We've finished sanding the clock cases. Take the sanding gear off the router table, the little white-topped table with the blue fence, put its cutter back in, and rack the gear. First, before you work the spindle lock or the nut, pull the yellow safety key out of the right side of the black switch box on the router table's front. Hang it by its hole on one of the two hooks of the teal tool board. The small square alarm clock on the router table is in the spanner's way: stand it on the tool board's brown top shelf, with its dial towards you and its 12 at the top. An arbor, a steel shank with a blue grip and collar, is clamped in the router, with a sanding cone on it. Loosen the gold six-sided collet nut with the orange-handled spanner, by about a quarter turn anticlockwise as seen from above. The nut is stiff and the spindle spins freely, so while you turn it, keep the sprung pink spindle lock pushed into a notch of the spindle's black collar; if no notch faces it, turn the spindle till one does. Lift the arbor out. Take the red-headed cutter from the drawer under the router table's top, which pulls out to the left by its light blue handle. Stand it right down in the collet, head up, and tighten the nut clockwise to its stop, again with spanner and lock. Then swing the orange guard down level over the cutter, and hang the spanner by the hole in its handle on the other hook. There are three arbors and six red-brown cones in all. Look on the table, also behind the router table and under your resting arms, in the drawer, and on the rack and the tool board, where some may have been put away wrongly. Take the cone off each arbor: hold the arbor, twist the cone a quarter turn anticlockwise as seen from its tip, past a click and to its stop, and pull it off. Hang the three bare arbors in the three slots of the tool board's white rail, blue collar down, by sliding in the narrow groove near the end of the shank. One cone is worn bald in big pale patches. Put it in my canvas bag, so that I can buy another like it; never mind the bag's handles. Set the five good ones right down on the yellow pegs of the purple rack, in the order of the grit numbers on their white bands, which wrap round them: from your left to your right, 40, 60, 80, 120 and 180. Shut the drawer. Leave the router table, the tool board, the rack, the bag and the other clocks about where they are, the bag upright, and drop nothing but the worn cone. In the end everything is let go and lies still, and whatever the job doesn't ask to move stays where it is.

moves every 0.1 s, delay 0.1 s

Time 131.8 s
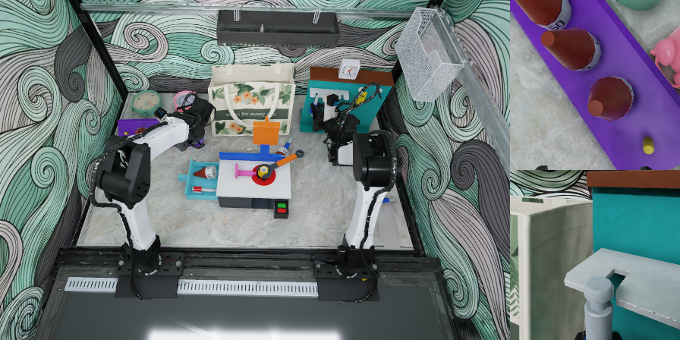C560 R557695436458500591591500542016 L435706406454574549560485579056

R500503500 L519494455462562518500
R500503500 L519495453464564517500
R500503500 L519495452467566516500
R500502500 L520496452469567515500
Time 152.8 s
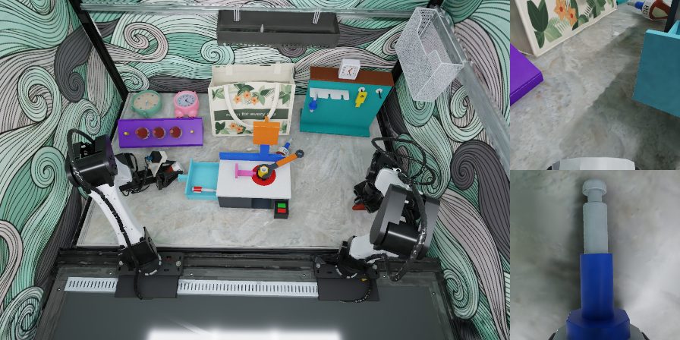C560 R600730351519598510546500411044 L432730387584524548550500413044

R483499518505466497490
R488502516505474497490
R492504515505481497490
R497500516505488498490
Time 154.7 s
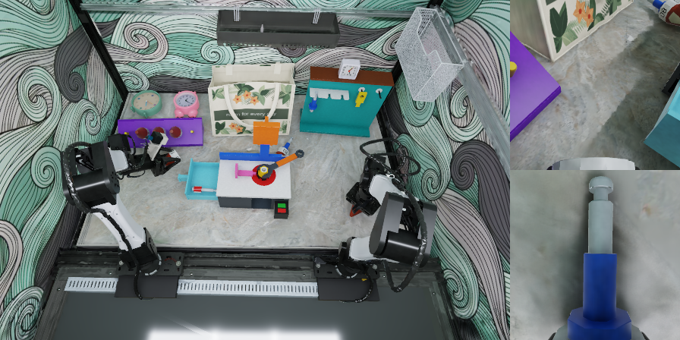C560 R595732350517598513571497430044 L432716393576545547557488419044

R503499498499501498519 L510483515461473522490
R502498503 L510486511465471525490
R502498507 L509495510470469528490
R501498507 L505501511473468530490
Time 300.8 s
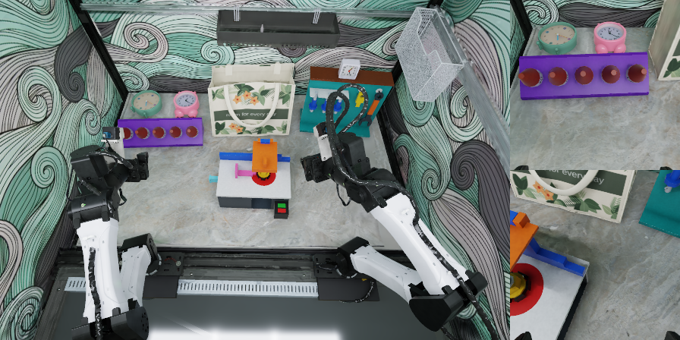C560 R546671361476563573595499532079 L416670362501549587600500499079

R508475502508505504500
R504474502508503504500
R503474502508503505500
R503474502508503505500
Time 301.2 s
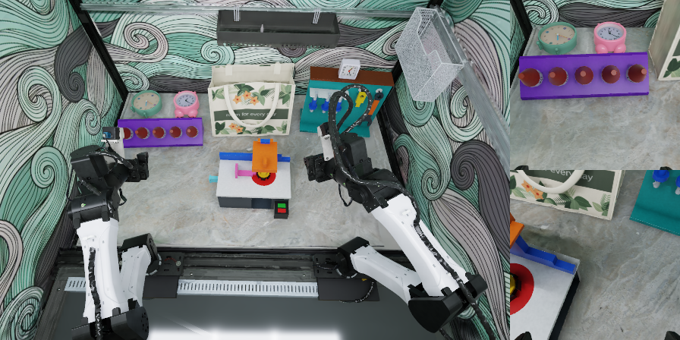C560 R548671361478564574596498529079 L416670362501549587600500499079

R503473502508503505500
R502476502508502504500
R502483502506501503500
R500493502503501502500
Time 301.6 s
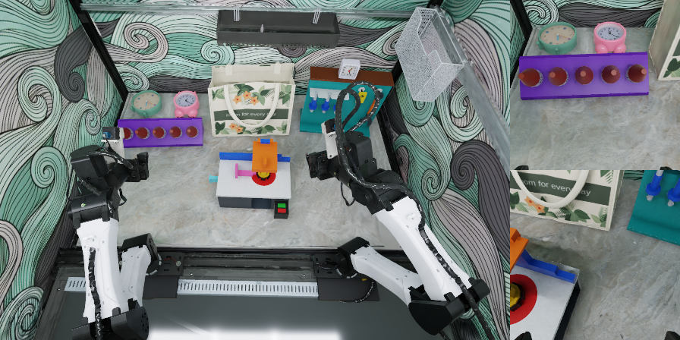C560 R548666361478559578596500527079 L416670362501549587600500499079

R499497503
R498498502
R499499502
hold
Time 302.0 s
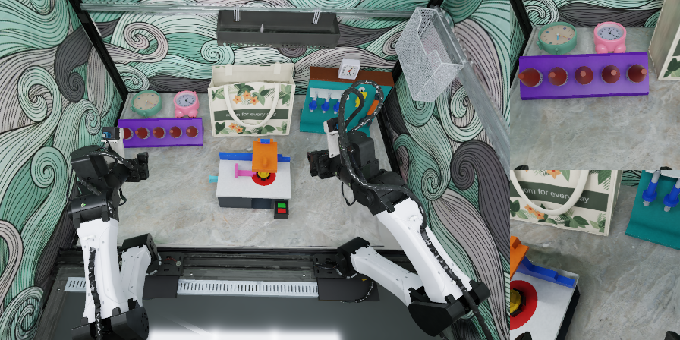C560 R549665362478557579596501526079 L416670362501549587600500499079

hold
hold
hold
hold
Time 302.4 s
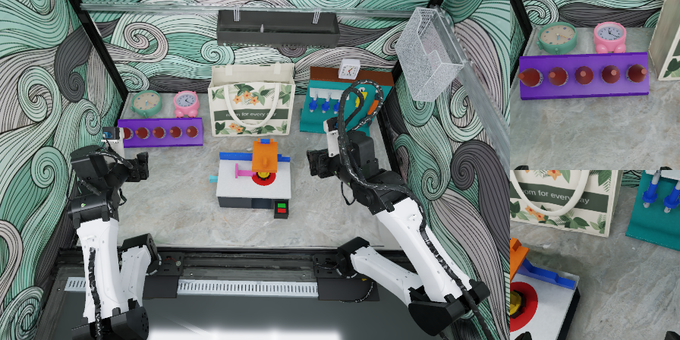C560 R549665362478557579596501526079 L416670362501549587600500499079

hold
hold
hold
hold
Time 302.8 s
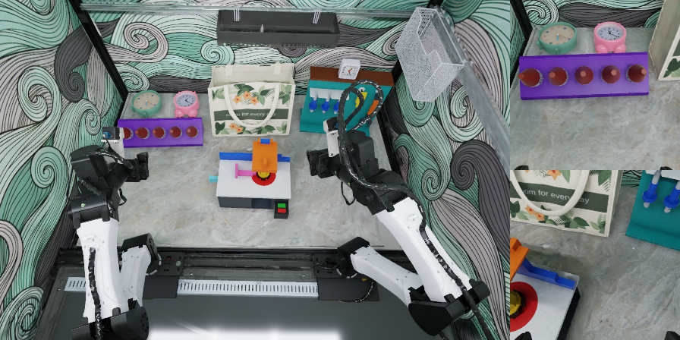C560 R549665362478557579596501526079 L416670362501549587600500499079

hold
hold
hold
hold
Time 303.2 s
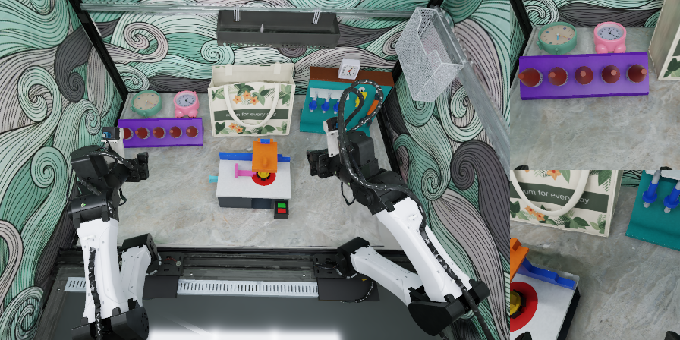C560 R549665362478557579596501526079 L416670362501549587600500499079

hold
hold
hold
hold
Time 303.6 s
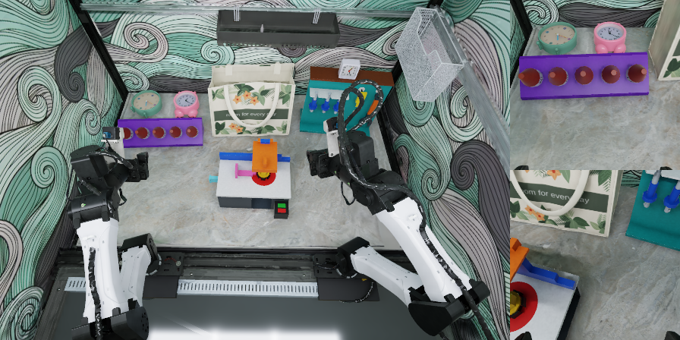C560 R549665362478557579596501526079 L416670362501549587600500499079

done
